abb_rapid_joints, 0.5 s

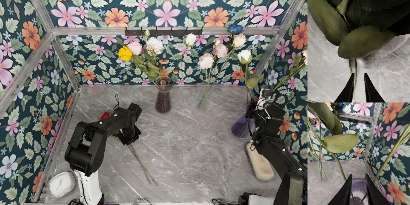R joints -13 73 40 26 0 -5, 412 -404 249, 96 -23 -14, -22 -97 10, 30. L joints -20 108 72 -52 -1 -59, 320 185 27, 2 1 -100, 60 -80 1, 23. Camera -119 61 886, 63 0 -77, 0 -100 0
T_ROB_R: MoveAbsJ [-13.2,73.5,39.8,26.1,-0.3,-4.9], vmax, fine, tool0;
T_ROB_R: g_MoveTo 29.8;
T_ROB_L: MoveAbsJ [-20.5,108.2,71.7,-52.2,-0.6,-58.6], vmax, fine, tool0;
T_ROB_L: g_MoveTo 22.6;

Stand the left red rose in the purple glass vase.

T_ROB_R: g_MoveTo 29.9;
T_ROB_L: MoveAbsJ [-14.1,107.4,84.8,-63.3,-4.8,-55.1], vmax, fine, tool0;
T_ROB_L: g_MoveTo 23.7;
